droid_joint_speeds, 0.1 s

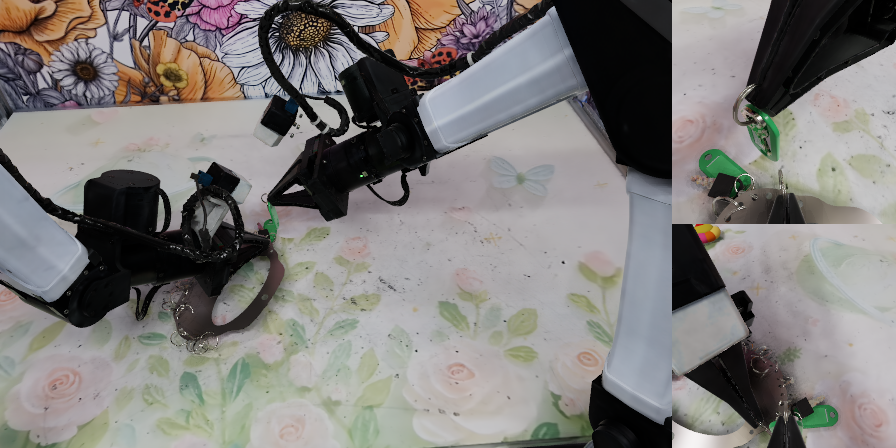R joints 29 108 61 2 -44 -33, 336 15 95, 11 85 -51, 99 -14 -2, 1. L joints -28 107 26 54 28 8, 308 48 38, 47 -78 -41, -84 -54 8, 2. Camera -137 -39 512, 71 -3 -71, -6 -100 -2

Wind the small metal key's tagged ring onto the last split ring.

[0.00, 0.02, 0.01, 0.01, 0.00, -0.03, 1.00, 0.00, -0.01, -0.01, -0.02, 0.00, 0.03, 1.00]
